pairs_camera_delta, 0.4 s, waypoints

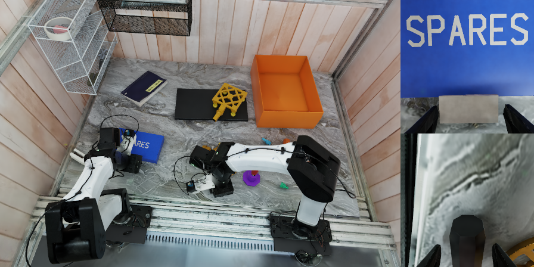R 68 197 900, 1 53 85, -23 -82 52, 55. L -266 109 945, 8 15 99, 98 18 -10, 69. Camera 894, 1 -52 -85

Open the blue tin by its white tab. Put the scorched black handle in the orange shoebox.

R: position x=-1 y=+3 z=+5 rotation rx=+0.0 ry=-0.3 rz=+0.7 grip=-1 | L: position x=-1 y=-6 z=+3 rotation rx=+1.3 ry=-0.2 rz=+0.2 grip=-1
